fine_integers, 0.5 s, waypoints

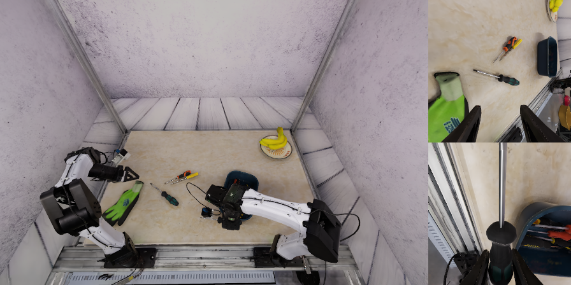R 117 -107 101, 1 1 -100, 99 -13 1, 29. L 299 334 158, 22 -64 -74, -25 -77 59, 51. Camera -131 -44 889, 66 0 -75, 0 -100 -1
11703,-10741,10132,23544,20745,205,2927,29863,33380,15761,24276,-2190,3897,5088

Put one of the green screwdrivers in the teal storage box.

15311,-11828,11581,29167,12858,984,0,29845,33367,15763,24277,-2212,3889,5080
